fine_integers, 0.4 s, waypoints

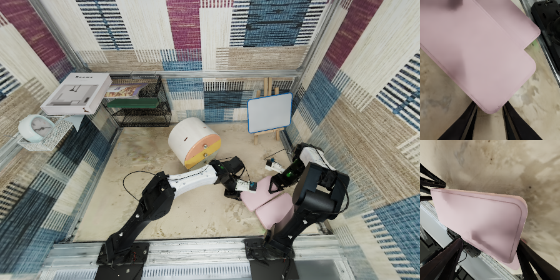R 232 -382 74, -21 38 -90, 41 -80 -44, 87. L 215 -210 39, -24 -52 -82, -95 31 8, 37. Camera -42 -62 800, 63 -1 -78, -3 -100 -1
23232,-38217,7371,-26246,-6318,1644,8729,21542,-21024,3910,15429,-20651,3865,3697

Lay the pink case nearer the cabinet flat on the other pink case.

22169,-36312,9235,-25283,-5918,1893,8786,22203,-22318,6519,15052,-20489,4989,3470
